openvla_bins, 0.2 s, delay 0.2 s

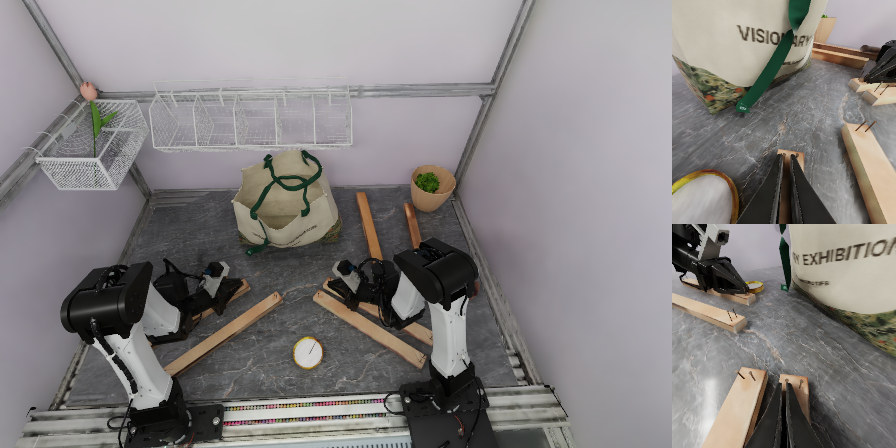R -9 178 918, -86 -8 50, 41 -69 60, 7. L -286 173 913, 65 -29 70, 72 53 -45, 7. Camera 855, 2 -64 -77

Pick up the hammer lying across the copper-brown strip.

140 120 120 118 139 152 103 129 117 114 131 123 153 125
